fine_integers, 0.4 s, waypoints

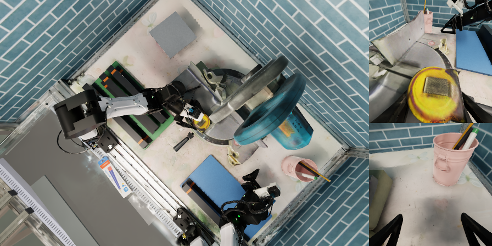R 370 -355 68, 86 -11 -49, -13 -99 -2, 92. L 354 17 104, 21 -89 -40, -97 -25 4, 72. Camera 280 24 909, 3 4 -100, 70 -71 0
36977,-35512,6778,26640,-1907,15507,9236,35375,1714,10440,17312,-13022,10948,7185

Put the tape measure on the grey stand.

36979,-35512,6781,26639,-1907,15509,9238,35570,1720,12592,16999,-13048,11702,5206
